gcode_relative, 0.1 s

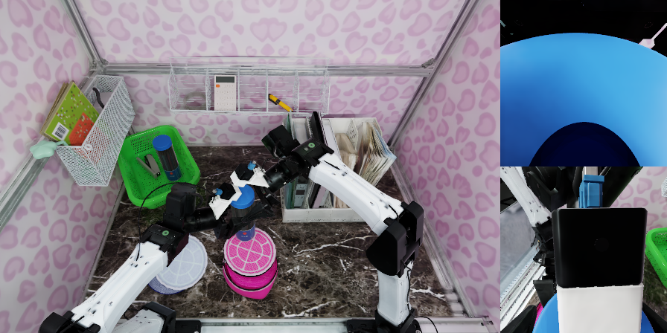R 253 90 290, -35 80 -49, 92 39 -2, 91. L 259 81 240, 37 -87 -32, -91 -40 4, 61. Camera -118 60 885, 64 0 -77, 0 -100 -1

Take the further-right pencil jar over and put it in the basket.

T1 G91 G1 X1.0 Y-2.2 Z0.5
T2 G91 G1 X-1.7 Y2.2 Z0.3 A0.4 B-1.2 C-0.5 S19.8
